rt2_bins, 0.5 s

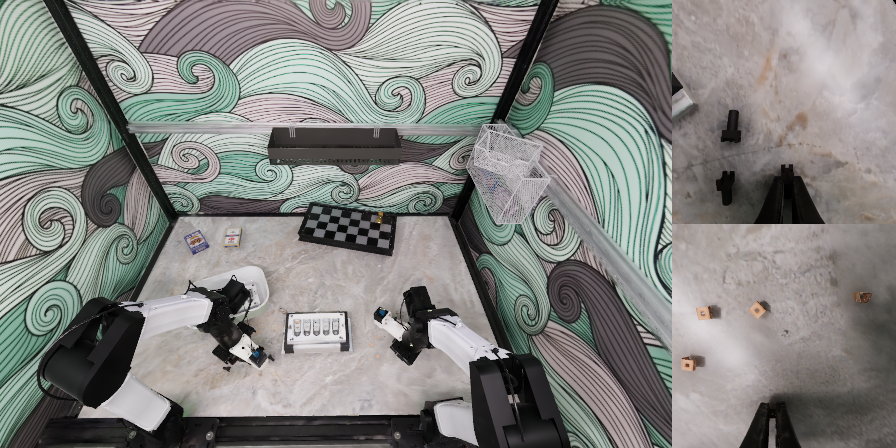R 201 -251 18, 15 18 -97, 74 -67 -1, 6. L 173 162 16, -21 -33 -92, -83 55 -1, 7. Camera -123 -65 854, 69 -1 -72, 0 -100 1

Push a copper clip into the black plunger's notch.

0 135 141 171 156 175 101 255 145 111 169 118 88 173 255
